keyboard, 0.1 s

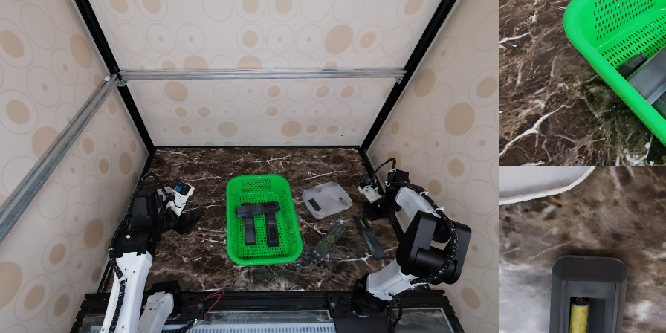R 471 798 433, -4 97 23, 97 -2 25, 13. L -185 658 374, 45 57 68, 83 0 -55, 72. Camera 881, 1 76 65, 100 -1 0

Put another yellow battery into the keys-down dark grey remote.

R> a3 r1 w10 k1 q1 z9
